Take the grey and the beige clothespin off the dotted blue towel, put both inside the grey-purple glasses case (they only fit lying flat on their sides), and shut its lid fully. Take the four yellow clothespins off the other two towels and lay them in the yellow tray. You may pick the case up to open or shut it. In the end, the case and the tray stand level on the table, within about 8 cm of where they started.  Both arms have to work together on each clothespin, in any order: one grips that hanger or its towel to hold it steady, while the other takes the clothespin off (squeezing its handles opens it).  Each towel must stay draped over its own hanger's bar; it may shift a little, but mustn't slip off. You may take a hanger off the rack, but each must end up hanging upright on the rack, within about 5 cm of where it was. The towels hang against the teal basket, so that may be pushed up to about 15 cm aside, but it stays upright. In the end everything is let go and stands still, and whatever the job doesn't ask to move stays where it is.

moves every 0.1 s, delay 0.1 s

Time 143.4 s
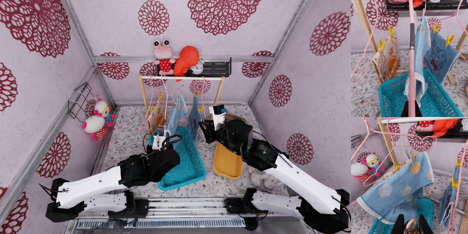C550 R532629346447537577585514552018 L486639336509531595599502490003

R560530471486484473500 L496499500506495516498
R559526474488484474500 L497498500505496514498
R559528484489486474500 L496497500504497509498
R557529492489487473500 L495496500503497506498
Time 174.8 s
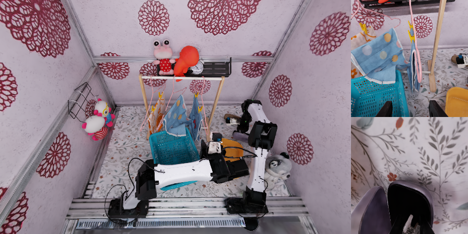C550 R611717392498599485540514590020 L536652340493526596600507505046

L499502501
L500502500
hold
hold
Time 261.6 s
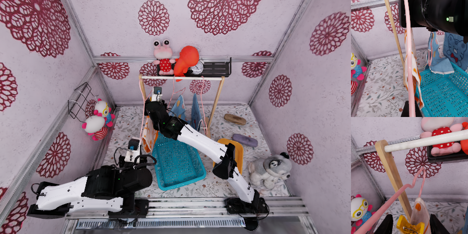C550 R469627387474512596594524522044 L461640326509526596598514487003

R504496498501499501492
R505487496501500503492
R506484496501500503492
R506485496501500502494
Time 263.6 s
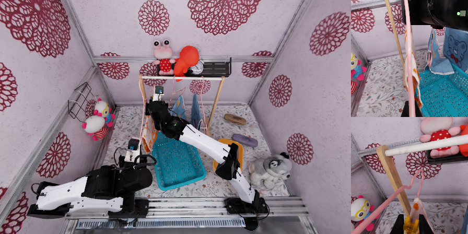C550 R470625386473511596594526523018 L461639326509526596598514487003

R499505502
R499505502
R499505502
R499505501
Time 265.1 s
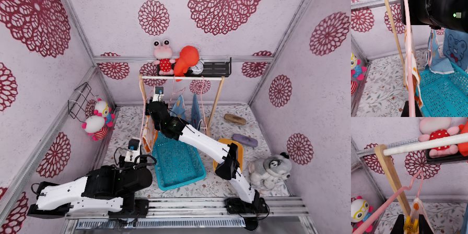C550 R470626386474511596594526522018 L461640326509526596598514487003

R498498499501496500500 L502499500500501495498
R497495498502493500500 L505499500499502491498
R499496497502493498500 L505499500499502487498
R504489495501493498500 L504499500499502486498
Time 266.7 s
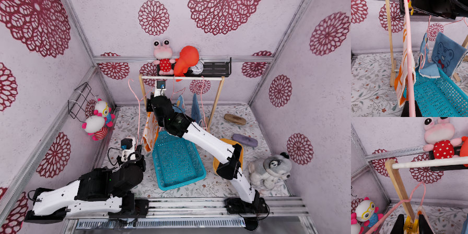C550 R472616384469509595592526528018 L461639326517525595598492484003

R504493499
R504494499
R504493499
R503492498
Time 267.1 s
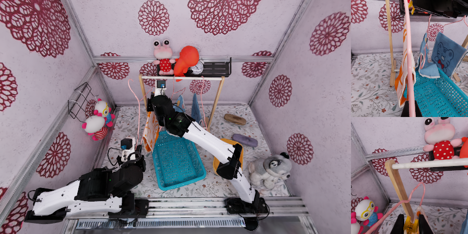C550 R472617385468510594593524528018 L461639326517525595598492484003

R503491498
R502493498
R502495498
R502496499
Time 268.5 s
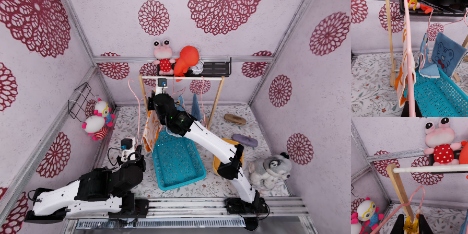C550 R474613384467509594592525530018 L461639326517525595598493484003

R497506502
R497506502
R507503496500500500500
R517499489501499502500
R534502478498497499500
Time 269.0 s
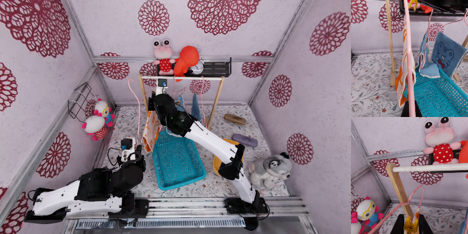C550 R474616383468511594593523529018 L461639326517525595598493484003

R547493469498496500500
R557493463496493497500
R561501461494491495500
R561515462490489490500 L515497505500510503498
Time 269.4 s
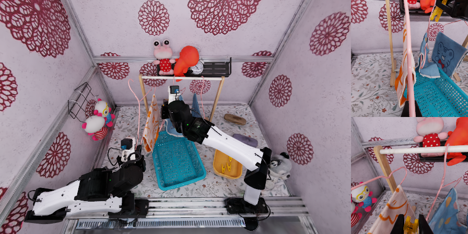C550 R491618373464518592593519532018 L461639326517525595598493484003

R560529462487488485500 L529494509501521506498
R558536461485486482500 L523491523503520509498
R558541459484485480500 L518485532506518511498
R559542457483484480500 L514482541508516511498
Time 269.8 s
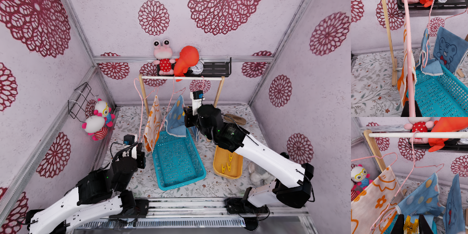C550 R516622360458532585591512540018 L459641333516530594599501483003

R560542456482483480500 L516480545508517511498
R560542456482484481500 L518486548507518508498
R560543457481485482500 L516489549506517506498
R559547464480491484500 L513490545506516502498
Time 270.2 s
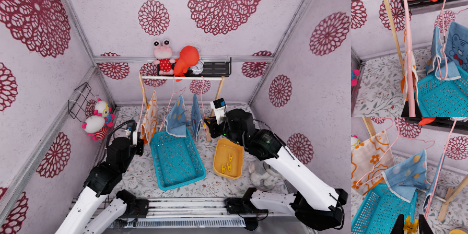C550 R537628350456547577588506547018 L456642346514533593598511481003

R558549470478497485500 L512489542506514500498
R551555481476505488500 L512489538507513499498
R546558490474511491500 L511486535508512499498
R536563498473516494500 L508485534508511499498
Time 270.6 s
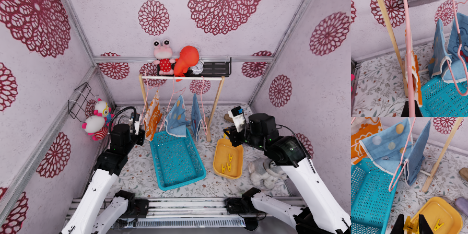C550 R560641344468566568592504539018 L455649360519540590596512474003

R529564504473520496500 L505483534509509499498
R520564509473523498500 L505480532510508498498
R517564513474526498500 L505474530511507498498
R518562516475529498500 L506474522514506498498
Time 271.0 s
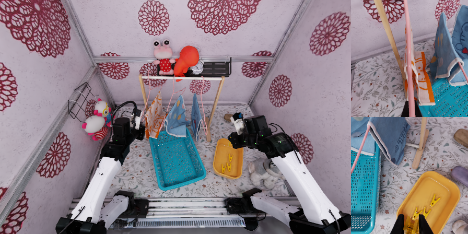C550 R567657345481581556597508522018 L454653368521543588595511472003

R519561516476530497500 L507477516515506498498
R519559520478530497500 L507490510514505498498
R518558523480529497500 L506505507511505499498
R517559523483526497500 L505515504509504499498
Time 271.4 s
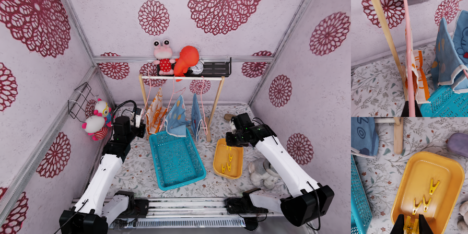C550 R571676351496593537599507493018 L454655371523539589595511471003

R515560522486522497500 L505514504509504499498
R512559519490516497500 L505510503508504499498
R510556518494512498500 L505512502505504499498
R509555512495508498500 L505507502503504499498
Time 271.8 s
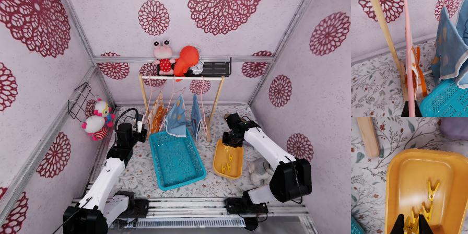C550 R575694357503597522596503473018 L454664371523537590595512471003

R509555507495506497500 L504505501502504500498
R507548504496504497500 L504502500501504500498
R506540503497503497500 L504502500501504500498
R506531501497502497500 L505502500500504500498
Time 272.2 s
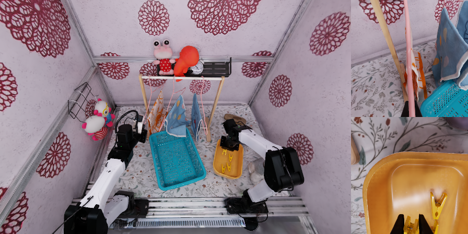C550 R577709359505598518595501469018 L454665372523535591595513471003

R507527499496502497500 L504502500500503500498
R506521496495502497500 L504502500500503500498
R506516494495502497500 L504502500
R505511494495502497500 L503502500
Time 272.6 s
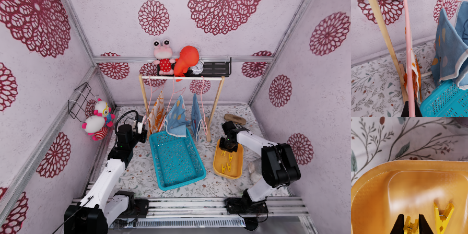C550 R577714360505598518595501468018 L455665372525535590594512469003

R505510493495502497500 L502502500
R505510492495502497500
R505510492495502497500
R505509492495501497500
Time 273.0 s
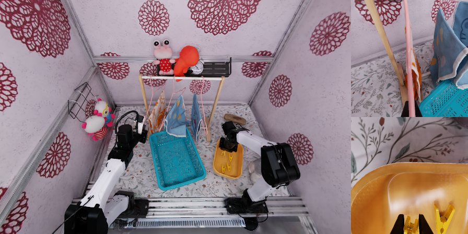C550 R578715361505598518595501468018 L455665372526535590594512468003

R504507493496501498500
R503503494
R501501496
R501500498
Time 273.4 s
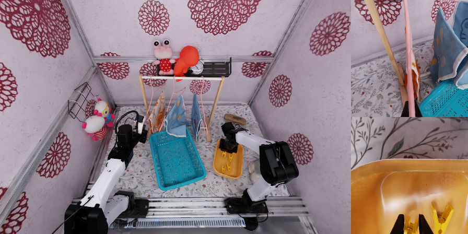C550 R578717359507599515594498467018 L455665372526535590594513468003

hold
hold
hold
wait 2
R499500501501500500514 L499500500500500500518
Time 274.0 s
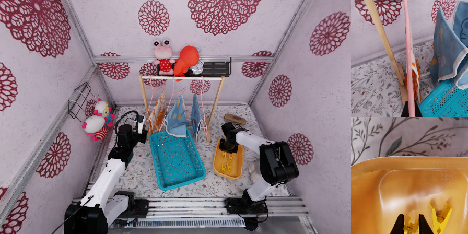C550 R579717359508599515594498466018 L455665372526535590594513468003

R499500501500500500505 L499500500500500500518
R499500500500500500510 L500500500500500500535
R499500500500500500505 L500497500501500499522
R499500500500500500510 L500495500501500499527
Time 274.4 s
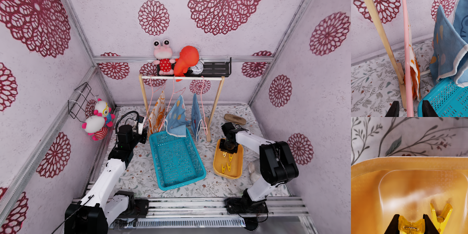C550 R579717359508599514594498466030 L455666371526536590594513467035

R499500501500500500506 L500495500501500499517
R501492489496500499500 L498500486497501500509
R503483478492500498500 L496504473493502500500
R500462481495498499500 L493498458494503500500
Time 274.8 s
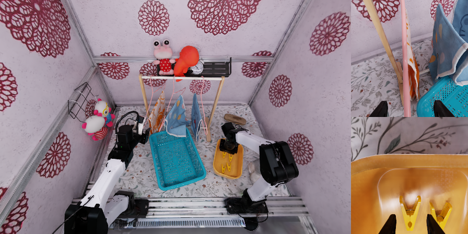C550 R579717357508599512594496466037 L455666370527537589594512467057

R497440491501497500500 L492492449495503500500
R493427500510491502500 L494490444496507500500
R490427500513486503500 L498490443496510499500
R491440490515478504500 L489486450498507499500
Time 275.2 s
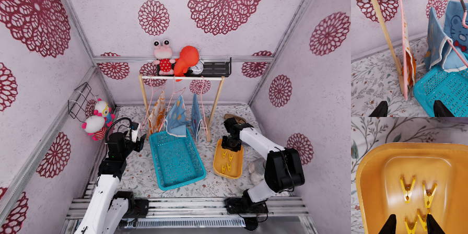C550 R578702356508599515595498468037 L452661355529537588593511465057

R491450484517471504500 L482477456500504500500
R490458476520465505500 L476472468503499500500
R490465471522461506500 L478475477503498500500
R488468470524457507500 L492487485
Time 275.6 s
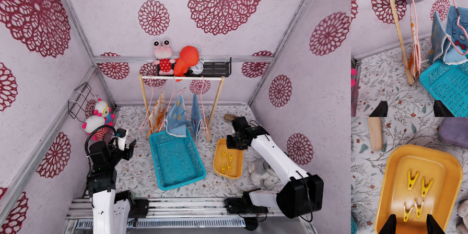C550 R577685348497594535600505497037 L440653343523534591595512471057

R486466473526456508500 L503493491500504500500
R485465476528456508505 L510494494501505501500
R484464476530456507505 L508492496501504501500
R488467479528463506500 L506491497502503501500
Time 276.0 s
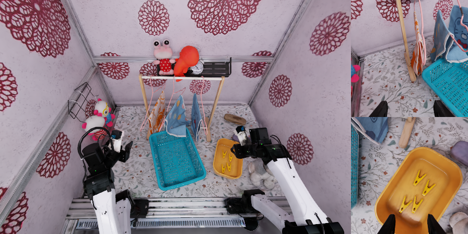C550 R578676340479583551596508527040 L439653341524535590595511470057

R490470481525468504500 L504490497502502501500
R492476487519475503500 L503492498
R493481491515481503500 L502495499
R490486495511485503500 L501498499
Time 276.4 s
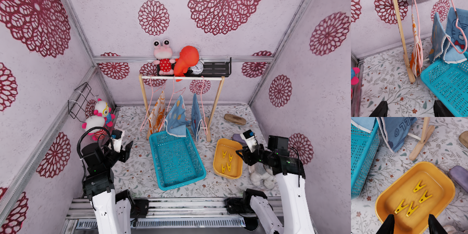C550 R580669335466571561588502547041 L440651341525534590594512469057

R489487497509488502500
R488488498508490502500
R490489499507493502500
R491489500507494502500
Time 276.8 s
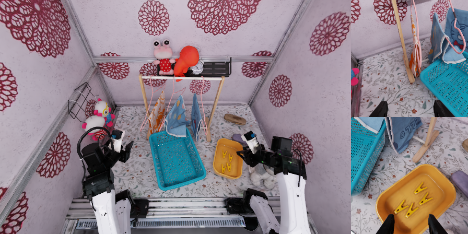C550 R580668334462569561585501552041 L441651340526534590594512468057

R491489500506494502500
R493491501505496502500
R496493501504497501500
R498494501503499500500
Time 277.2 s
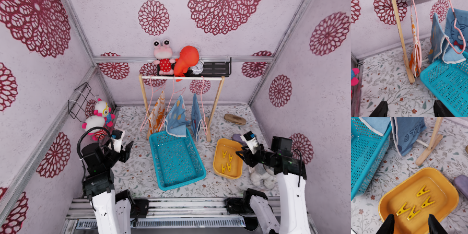C550 R578667334458567561583501556041 L441651340526534590594512468057

R500496502
R500497502
R501498502
R501499501
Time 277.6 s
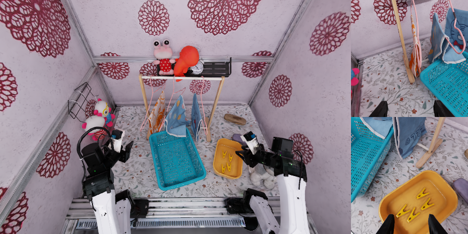C550 R578666334457565563582500557041 L441651340526534590594512468057

hold
hold
hold
hold
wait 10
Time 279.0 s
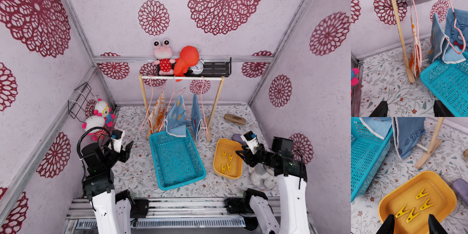C550 R578666334458565563583499556041 L441651340526534590594512468057

done
